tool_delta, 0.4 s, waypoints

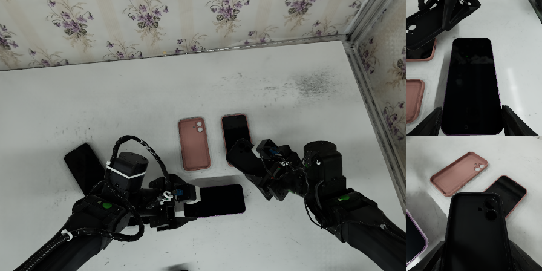R 136 692 197, -59 64 49, 62 -3 79, 75. L -37 693 106, 79 61 8, 11 -1 -99, 71. Camera 761, 0 93 37, 100 0 0

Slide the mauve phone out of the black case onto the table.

R517557502449506540482 L494492506503500501485
